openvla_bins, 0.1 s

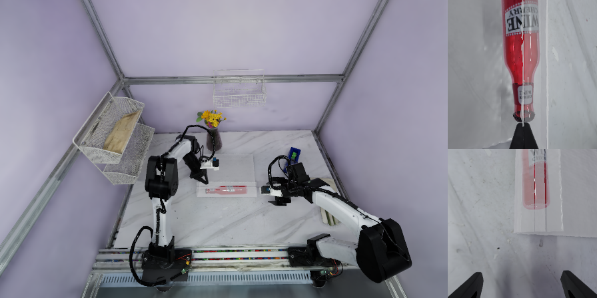R 215 204 856, -52 29 80, -2 -94 33, 77. L -90 165 922, 46 80 37, -1 43 -90, 1. Camera 888, -1 -65 -76

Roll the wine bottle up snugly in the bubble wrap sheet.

128 128 128 128 128 128 213 128 129 130 127 128 128 0
